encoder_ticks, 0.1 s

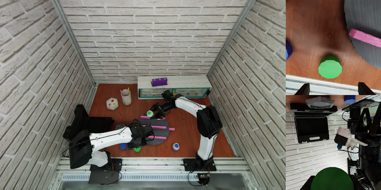R joints 26 111 81 -48 -78 105, 271 14 179, -39 90 -21, -92 -39 4, 44. L joints -63 80 52 -60 -2 -79, 105 103 71, 4 -2 -100, 26 -96 3, 67. Camera -117 65 879, 63 0 -78, 0 -100 0
2348,3314,2975,1507,1166,3238,44,1333,2960,2643,1365,2020,1150,67

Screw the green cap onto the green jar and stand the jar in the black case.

2348,3314,2975,1507,1166,3238,39,1330,2960,2626,1366,2042,1148,68
